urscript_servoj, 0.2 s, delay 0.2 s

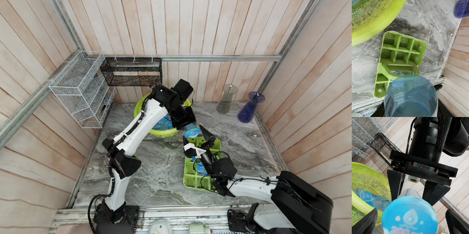R joints 52 87 26 79 18 -53, 290 -27 276, 81 50 30, 18 -70 69, 92. L joints -37 122 141 -86 18 -56, 337 -16 268, 11 -47 -88, 23 -85 48, 47. Camera -51 28 799, 63 4 -77, 6 -100 0
servoj([0.9022, 1.5127, 0.4595, 1.3797, 0.3202, -0.9317]) # right
rq_move(4) # right
servoj([-0.6477, 2.1223, 2.4631, -1.5025, 0.3116, -0.9768]) # left
rq_move(128) # left

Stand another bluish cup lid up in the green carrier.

servoj([0.8905, 1.5368, 0.4665, 1.3865, 0.2998, -0.9359]) # right
servoj([-0.6468, 2.1280, 2.4670, -1.5063, 0.3138, -0.9749]) # left
rq_move(248) # left
